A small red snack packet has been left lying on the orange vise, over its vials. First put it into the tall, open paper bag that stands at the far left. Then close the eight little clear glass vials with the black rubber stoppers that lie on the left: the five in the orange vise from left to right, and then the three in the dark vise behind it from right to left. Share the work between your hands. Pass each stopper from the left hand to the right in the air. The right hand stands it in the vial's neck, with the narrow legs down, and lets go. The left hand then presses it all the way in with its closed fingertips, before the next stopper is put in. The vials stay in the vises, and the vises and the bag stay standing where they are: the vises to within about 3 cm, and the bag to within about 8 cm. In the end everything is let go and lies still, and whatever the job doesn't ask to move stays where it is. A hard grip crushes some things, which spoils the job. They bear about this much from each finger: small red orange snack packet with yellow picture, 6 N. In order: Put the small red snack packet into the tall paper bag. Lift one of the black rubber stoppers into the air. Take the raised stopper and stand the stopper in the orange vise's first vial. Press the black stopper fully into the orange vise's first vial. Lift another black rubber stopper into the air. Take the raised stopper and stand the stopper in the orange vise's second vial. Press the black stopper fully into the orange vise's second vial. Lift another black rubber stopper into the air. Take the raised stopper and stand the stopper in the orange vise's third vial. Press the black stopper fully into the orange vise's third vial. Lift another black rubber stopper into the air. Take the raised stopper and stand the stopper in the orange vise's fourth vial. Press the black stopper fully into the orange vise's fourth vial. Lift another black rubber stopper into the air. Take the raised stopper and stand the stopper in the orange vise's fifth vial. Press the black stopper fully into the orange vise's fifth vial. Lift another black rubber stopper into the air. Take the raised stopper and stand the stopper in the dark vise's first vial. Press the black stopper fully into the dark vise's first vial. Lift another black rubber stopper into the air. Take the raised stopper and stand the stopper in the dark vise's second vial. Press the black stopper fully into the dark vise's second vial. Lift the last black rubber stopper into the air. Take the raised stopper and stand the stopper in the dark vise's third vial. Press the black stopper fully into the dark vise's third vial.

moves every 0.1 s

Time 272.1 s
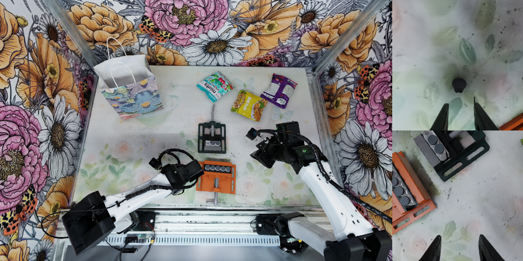C571 R550701300463589526561502579042 L471724278487596524561489579028

L497502502501500504500
L497501502501500503500
L498500502
L499499502
hold
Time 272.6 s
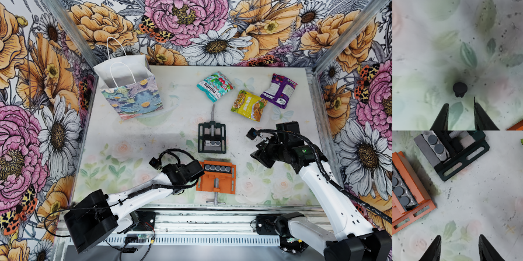C571 R550701300463589526561502579042 L470725279484596524561490578028

hold
hold
hold
L501505500498503503500
L501509500496505505500
L500511500495506506500
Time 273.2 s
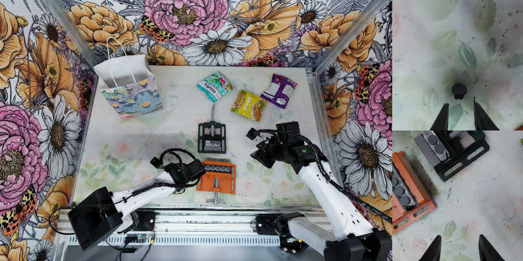C571 R550701300463589526561502579042 L470726279481595523563494578028

L499510499496504506500
L500508499497503504500
L500508499497502504500
L499506499498502503500
L500506500498501503500
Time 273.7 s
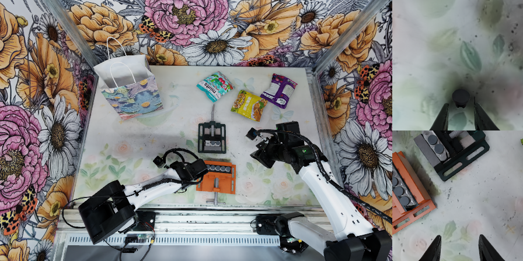C571 R550701300463589526561502579042 L470730279476595520564500576028

L500506500498501503500
L500505500498501502500
L499503499
hold
hold
hold
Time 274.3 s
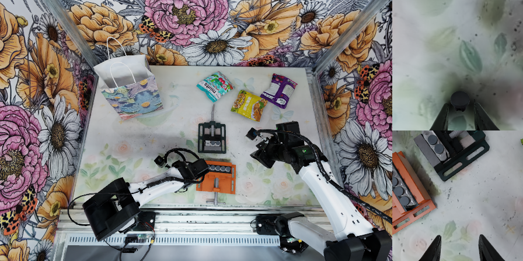C571 R550701300463589526561502579042 L470731279475595519565502576028

hold
hold
hold
hold
hold
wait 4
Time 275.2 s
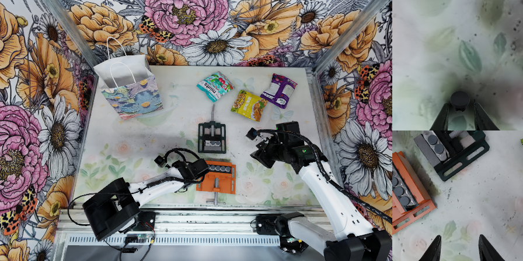C571 R550701300463589526561502579042 L470731279475595519565503576028

L499501499499500500480
L499501499499500500480
L500501499500500500490
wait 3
L499490499
L499479499
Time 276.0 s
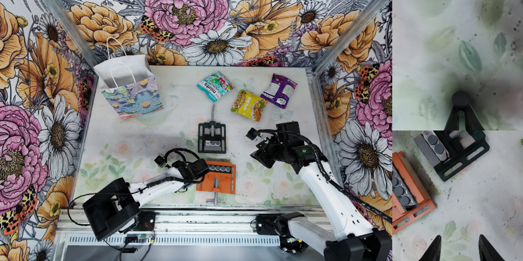C571 R550701300463589526561502579042 L470731279474595518565503576008

L499472500502506505500
L501468502506513509500
R492497499495503501500 L501469503509518513500
R484494497490506502500 L497471504511520516500
R477492496486509503500 L499471507512521517500
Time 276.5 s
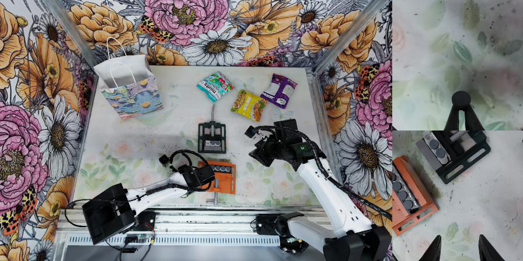C571 R547700301463590523562506578042 L472723277468590528577507563008

R475492492484512503500 L503471510513521517500
R477494489482514503500 L508474512513522517500
R478494488481514503500 L510478512513522518500
R478494488480514504500 L510481512513522519500
R477493488480514504500 L512481512513522519500
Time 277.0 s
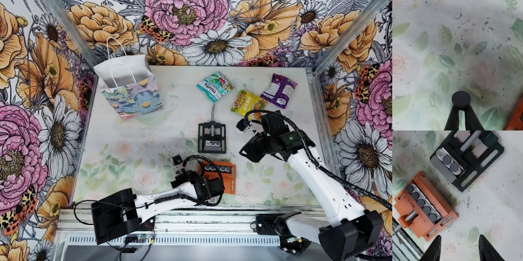C571 R537696300462592512572521566042 L476717278464579549590516541008

R475493487480514505500 L513480513514522519500
R474492486480514505500 L515479514514522519500
R474492486479513505500 L515479513514522519500
R474492486479513505500 L516478513514523518500
R474492487479513505500 L517478513514523518500
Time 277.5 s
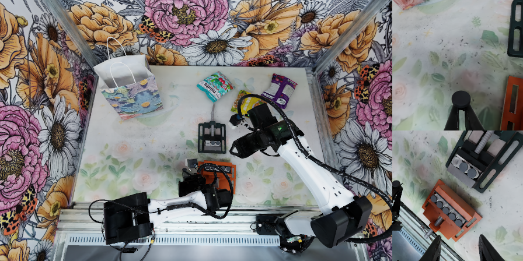C571 R528693299458591499579537549042 L482713280466565568593531518008

R474492486479513504500 L518478513514523518500
R473491486479513504500 L520479513515523518500
R473491486479513504500 L523479512515524517500
R474491485479513505500 L525479512515524516500
R474491486479513505500 L524480511515524516500
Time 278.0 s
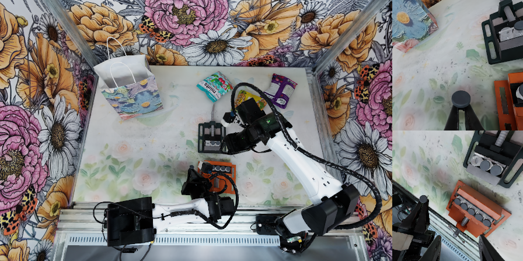C571 R518689297452587487583549527042 L488709283476549583587549497008

R473491486478513505500 L522481511513520514500
R472491487478512504500 L523479510512516510500
R473496485478512504500 L523475511510510504500
R475502484479512504500 L521473510508506501500
R483504485484509503500 L517475508506503498500
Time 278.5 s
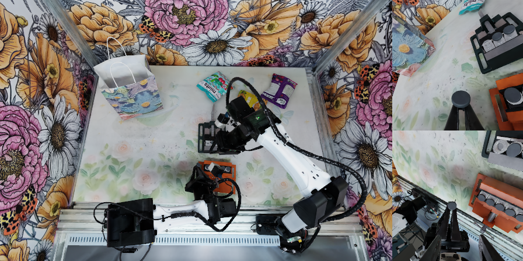C571 R508687294446581477582557503042 L494705285484541590578561486008

R485507488486508503500 L516476508506502497500
R488512489487507503500 L512479507505501498500
R489514489487506503500 L511480507505501498500
R490513490489505502500 L509480508505500498500
R491510492492504502500 L506483507505500499500
